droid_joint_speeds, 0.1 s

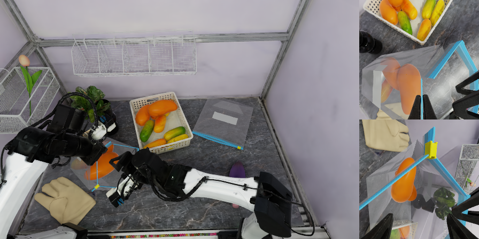R joints 67 90 66 -1 0 -86, 195 142 231, 37 84 -41, 24 34 91, 75. L joints -21 70 88 -77 5 20, 243 193 281, 42 -27 -87, -66 -75 -8, 1. Camera -121 -60 875, 63 -1 -77, -3 -100 -1

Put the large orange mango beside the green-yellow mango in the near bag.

[0.23, -0.28, 0.39, -0.66, 0.20, 0.08, 0.16, 0.00, 0.00, 0.00, 0.00, 0.00, 0.00, 1.00]
